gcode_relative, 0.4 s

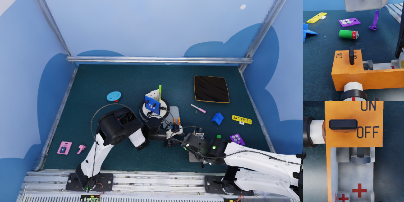R 133 -176 43, 33 1 -94, 2 -100 -1, 39. L 210 -120 40, -1 -97 -23, -100 1 -2, 34. Camera -123 27 847, 57 2 -82, 2 -100 0

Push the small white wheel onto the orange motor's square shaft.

T1 G91 G1 X-0.9 Y0.5 Z-0.5 A0.0 B0.0 C0.0 S28.2
T2 G91 G1 X-0.3 Y-0.1 Z0.3 A0.1 B0.2 C0.0 S34.3
